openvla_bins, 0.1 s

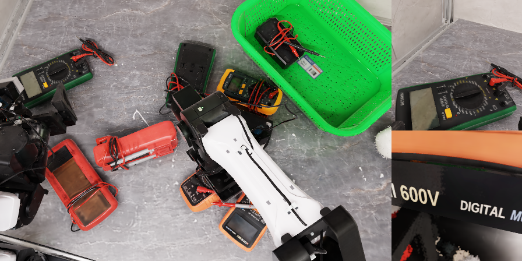R 52 100 719, 14 49 86, 54 69 -48, 81. L -327 -75 710, -13 -84 53, 98 -18 -4, 88. Camera 750, 0 -29 -96

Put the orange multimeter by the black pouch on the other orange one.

128 125 121 131 126 129 214 128 128 128 128 128 128 255
